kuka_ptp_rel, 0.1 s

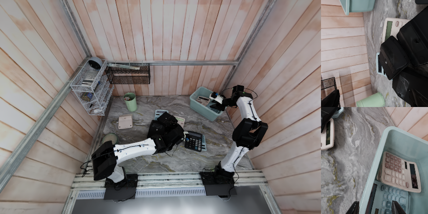R joints -18 111 105 -61 -39 -79, 456 -345 209, 48 52 -71, 86 -45 25, 38. L joints -66 89 62 -14 -40 58, 268 -26 199, 83 -26 -49, -48 10 -87, 86. Camera -120 66 893, 63 -2 -78, -3 -100 0

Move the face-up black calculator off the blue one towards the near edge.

R: PTP_REL {A1 0.67, A2 -1.54, A3 -1.54, A4 -3.19, A5 1.63, A6 4.37}
R: GRIP(38.6)
L: GRIP(86.8)
